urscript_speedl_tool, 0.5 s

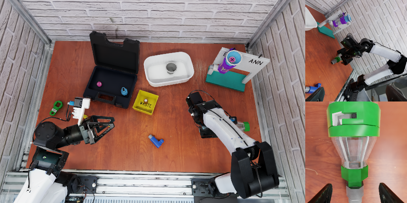R 272 846 181, 46 89 -1, 2 -2 -100, 63. L -141 634 152, 94 4 33, 19 -88 -44, 86. Camera 911, 1 94 34, 100 -1 0

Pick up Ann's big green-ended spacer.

speedl(in_tool([0.001, -0.001, 0.051, 0.02, 0.00, 0.00]), a=5) # right
rq_move(70) # right
speedl(in_tool([0.000, 0.000, 0.000, 0.00, 0.00, 0.00]), a=5) # left
rq_move(7) # left
